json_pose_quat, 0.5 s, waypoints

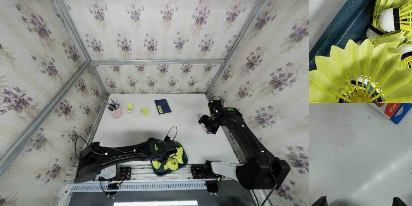R 248 -308 164, 19 0 -98, -70 -70 -13, 67. L 81 -2 96, 8 -22 -97, -52 -84 15, 29. Camera -58 53 791, 65 -2 -76, -2 -100 1
{"right": {"position": [0.248, -0.308, 0.164], "rotation": [0.035, -0.918, 0.384, -0.089], "gripper": 0.067}, "left": {"position": [0.081, -0.002, 0.096], "rotation": [0.098, 0.956, -0.267, 0.071], "gripper": 0.029}}

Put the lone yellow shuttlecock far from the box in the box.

{"right": {"rotation": [0.035, -0.918, 0.384, -0.090], "gripper": 0.068}, "left": {"position": [0.087, -0.010, 0.077], "rotation": [0.108, 0.955, -0.262, 0.092], "gripper": 0.016}}
